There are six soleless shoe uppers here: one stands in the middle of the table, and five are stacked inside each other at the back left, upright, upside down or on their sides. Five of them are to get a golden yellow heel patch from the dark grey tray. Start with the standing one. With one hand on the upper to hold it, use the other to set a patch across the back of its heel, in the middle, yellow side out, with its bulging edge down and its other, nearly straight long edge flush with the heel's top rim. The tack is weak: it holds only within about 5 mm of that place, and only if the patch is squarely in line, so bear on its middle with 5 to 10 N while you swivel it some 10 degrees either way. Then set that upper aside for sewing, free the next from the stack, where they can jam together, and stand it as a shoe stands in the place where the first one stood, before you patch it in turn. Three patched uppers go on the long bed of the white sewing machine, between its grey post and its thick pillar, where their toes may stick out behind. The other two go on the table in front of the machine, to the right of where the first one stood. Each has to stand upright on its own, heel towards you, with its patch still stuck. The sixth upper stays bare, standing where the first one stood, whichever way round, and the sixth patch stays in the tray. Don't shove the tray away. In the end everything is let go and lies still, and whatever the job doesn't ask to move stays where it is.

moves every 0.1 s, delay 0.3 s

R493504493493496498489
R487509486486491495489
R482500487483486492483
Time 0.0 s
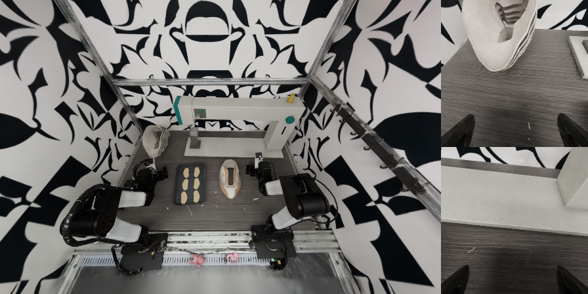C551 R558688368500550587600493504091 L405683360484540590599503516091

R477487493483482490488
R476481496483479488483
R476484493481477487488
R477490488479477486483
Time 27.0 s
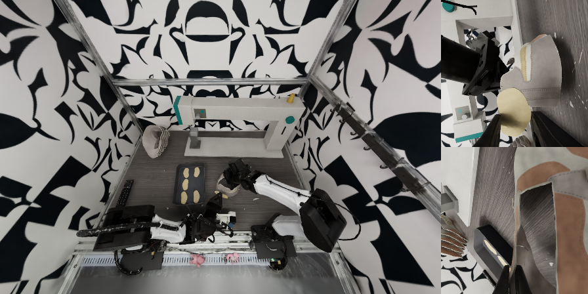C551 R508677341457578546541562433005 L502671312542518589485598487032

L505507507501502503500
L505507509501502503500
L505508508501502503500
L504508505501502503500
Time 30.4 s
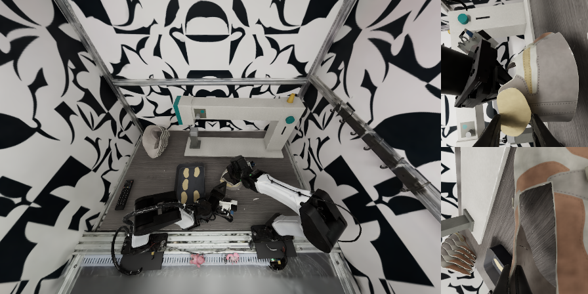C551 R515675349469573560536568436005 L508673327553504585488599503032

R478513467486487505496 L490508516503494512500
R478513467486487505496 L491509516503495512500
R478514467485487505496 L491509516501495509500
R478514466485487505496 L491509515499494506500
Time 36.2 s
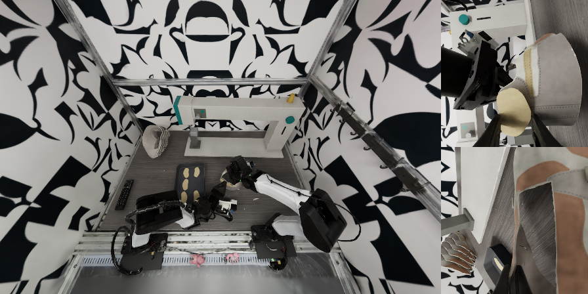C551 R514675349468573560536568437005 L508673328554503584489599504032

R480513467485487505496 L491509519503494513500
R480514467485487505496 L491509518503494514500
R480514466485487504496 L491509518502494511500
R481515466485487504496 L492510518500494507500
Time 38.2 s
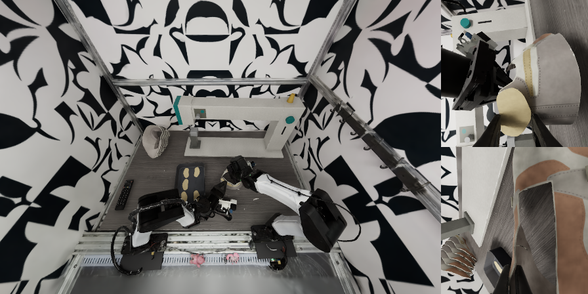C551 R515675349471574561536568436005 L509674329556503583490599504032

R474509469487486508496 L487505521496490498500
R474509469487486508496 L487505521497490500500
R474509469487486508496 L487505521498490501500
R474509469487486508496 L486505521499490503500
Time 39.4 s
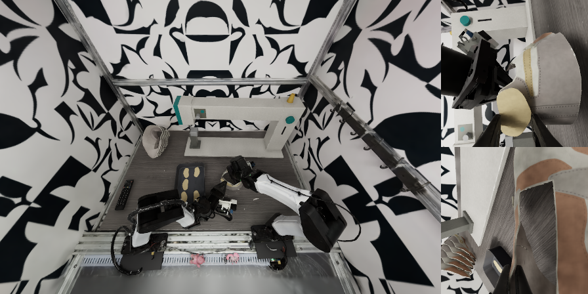C551 R515675349469574560536567436005 L509674328555504584490600502032

R483507477490491505496 L490500497496494504500
R485507479491492504496 L491499497497494504500
R486506480492493504496 L492499496497495503500
R488505482492494503496 L493498496497496503500
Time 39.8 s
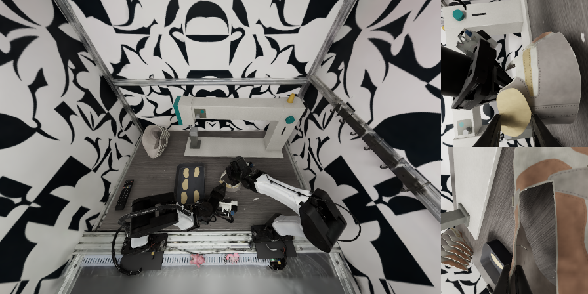C551 R513676346465575556538566435005 L507674326550508586488599498032

R489505484493494503496 L494498498498497502500
R490504485493495503496 L494498500498497502500
R491504487494496503496 L494498501499498502500
R492504488494496503496 L495498501
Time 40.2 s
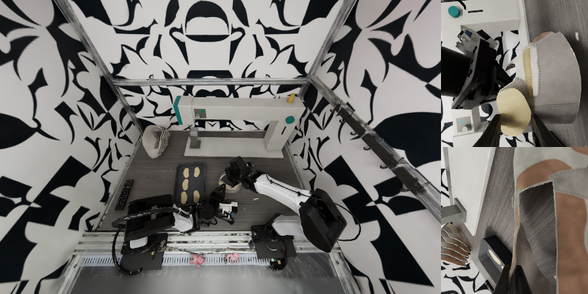C551 R511676345463576553539565435005 L507674324547511587487599495032

R492503488495496503496 L495498502
R492503488495496503496 L495498502
R492503488495496503496 L495498502
R492503488495496503496 L495498502
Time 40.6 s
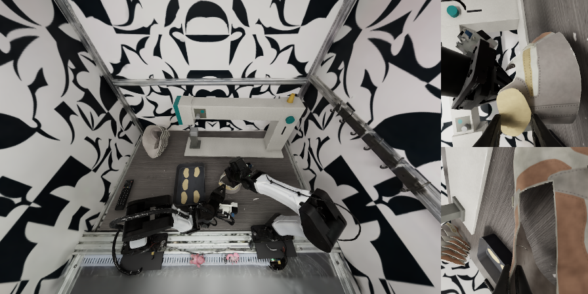C551 R511677344462576552540564434005 L507674323547512588486599494032

R492503489495496503496 L495498502
R492503489495496503496 L495498502
R492503489495496503496 L495498502
R492503489495496503496 L495498502
R492503489495496503496 L495498502
R495502493497498502496 L497498502500499501500
R498500498499499501496 L499498501500500499500
R499500500500500500496 L500499501500500499514
R500500501 L501500501500500500512
R501500502 L500500502500500500507
R500499502 L498504502500499502500
R500499501 L493503492499500502500
R499499501 L488503482498501502500
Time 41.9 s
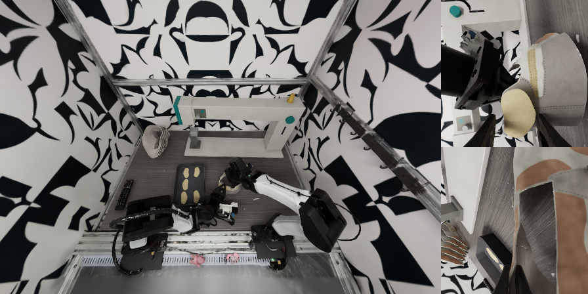C551 R511677344462577551540564434005 L507673323547511588488599495044

R500489510503496500496 L479495476495506499500
R502477523508494500496 L471484475491509496500
R514474541513495498496 L470473482490509490500
R523472554517497498496 L475471488490508487500
R529478558518497497496 L476482492489508488500
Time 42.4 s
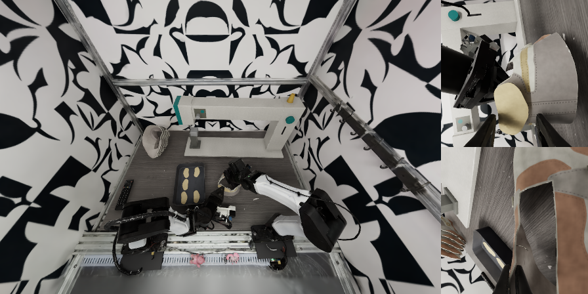C551 R509678341458578546543562434005 L503673319550513586485599493043

R522484545516498497496 L482499494491505495500
R521482546517497496496 L482501499491502494500
R524479550518498496496 L482499503492500492500
R529479558519498496496 L475495508491497489500
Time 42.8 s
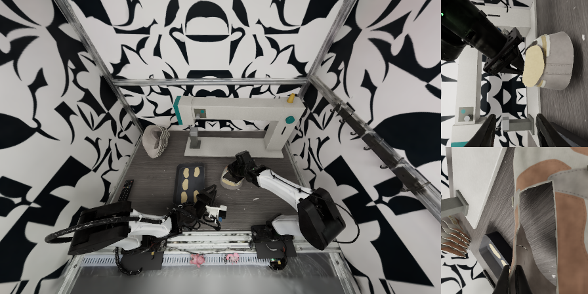C551 R514674350455575548546566440005 L494661316557510581500599487043

R527480552518500496496 L480494506493498491500
R526480550518499495496 L481497508493496490500
R528479551518499495496 L480503512492495490500
R534479557519499494496 L476504516491492489500
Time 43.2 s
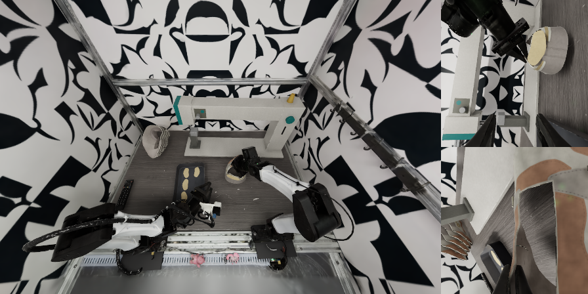C551 R520674358454573551549569446005 L489658319557510582510598482043

R531480550517501495496 L481503511493494491500
R531481548518500494496 L482501510493494490495
R532481549518499494496 L481502513493494490495
R537481556519498493496 L476502517492492488500
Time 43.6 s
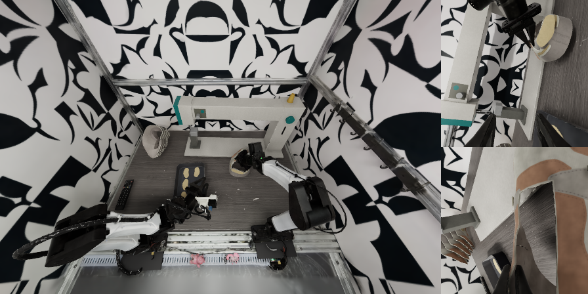C551 R527673367453570554552571453005 L483656324551509585521595478043

R533482549517501493496 L482503511493494491500
R533482548517500493496 L483503510493494490500
R534483548516500493496 L482503512492494489500
R538485553516500493496 L477501517491492488500
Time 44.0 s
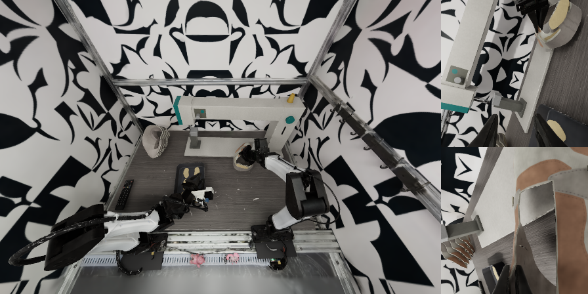C551 R534672377453567558554574460005 L478655330544508589532592476039

R543489557514502492496 L474499521490490485500
R540492557512502492496 L474496523490489483500
R532492547510502493496 L481496518492492486500
R529496542507503494496 L480496520492491485500
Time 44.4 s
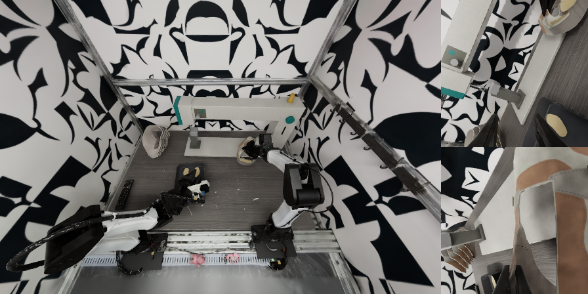C551 R540671386452564560557575466005 L471656336537510592543586473039

R527500539505503495496 L477496522490490483500
R525500534505504495496 L481496517492492486495
R526502529504505495496 L480496518492491484494
R525503524503505495496 L477498520491490483500
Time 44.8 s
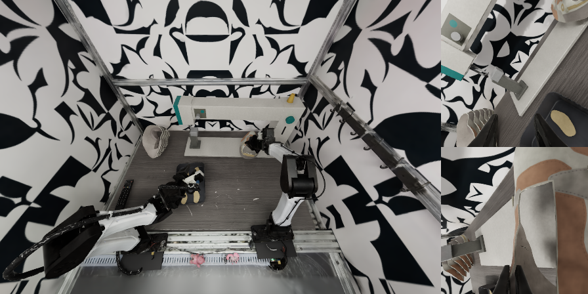C551 R544671397452562562559575470005 L464655344527513595557578473039

R524500523504505495496 L482498516492492486500
R525502524504505495496 L479498519491490485500
R525504523504505495496 L478501521490490484500
R524502522504505495496 L483503516491492487500
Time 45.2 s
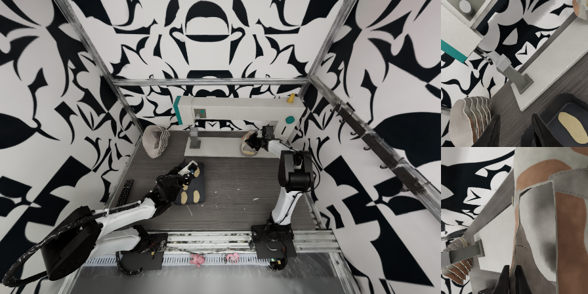C551 R545673402452563561559575469005 L456654352518516597570567476033

R524500519505505495496 L479504519490490486500
R524496517506505495496 L478506520489490485500
R523495517506505495496 L482505516490492488500
R523495517506505495496 L479504518490490486500
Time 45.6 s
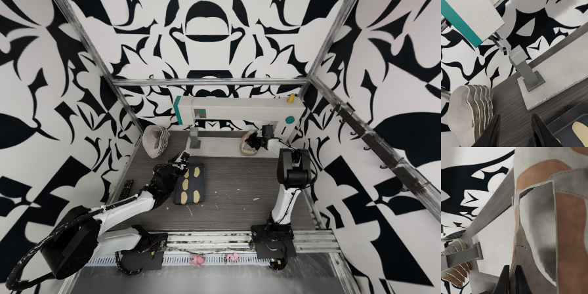C551 R546675404451564560559574468005 L449651359509520598582555481033

R523495517506505495496 L478505519489489484500
R521496515506505495496 L484506515490492487500
R515497511505504496496 L479505517490490485495
R507498507503502497496 L477506518488489484495
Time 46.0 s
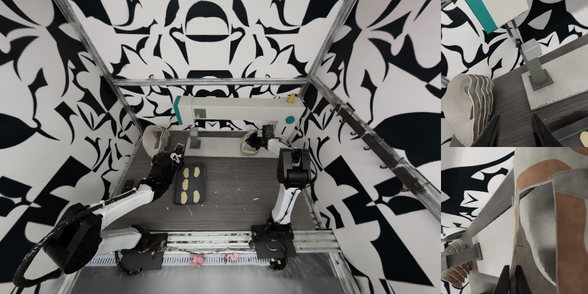C551 R547675405452564560559574468005 L442651366502526596590543487033

R502498505 L483505514490491487500
R500499503 L479504516490489486500
L478507516488488484500
L473506523486486481500
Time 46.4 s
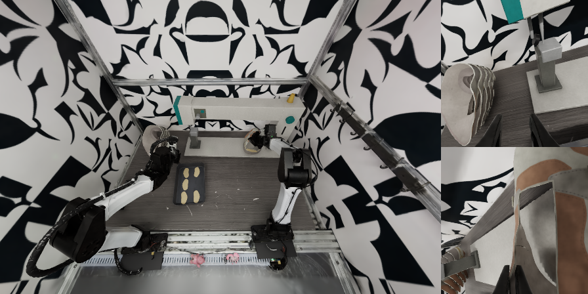C551 R552674408456563564560573469005 L435649374495533594596529495029

L468505525486484480500
R498500499500500501514 L469506522485484479495
R499501499500500501511 L472510520484485479495
R499501499500500501509 L473511518484485479500
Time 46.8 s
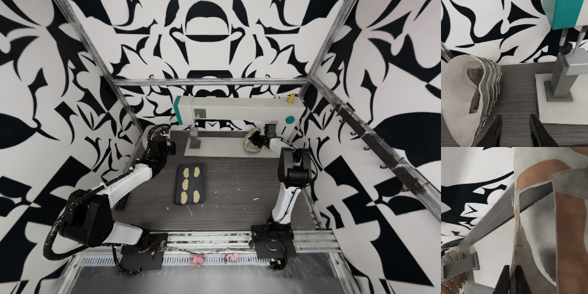C551 R552674409457563565561573469005 L427648383488542590599514506029

R499501498 L475512515484485480500
R498503497 L483513507486489484500
R499503497 L488511503489491488500
R499503497 L491509501491493490500
